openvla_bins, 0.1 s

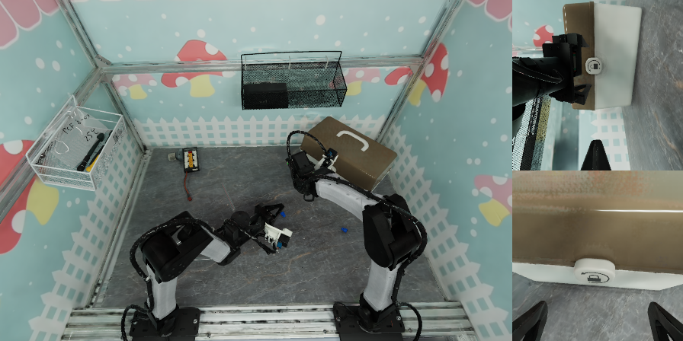R 254 15 914, 57 -16 80, 73 54 -41, 87. L 82 126 849, 78 -46 43, -4 65 76, 0. Camera 884, -1 -62 -78

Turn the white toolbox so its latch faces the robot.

128 128 128 128 128 129 246 128 128 128 128 128 128 0
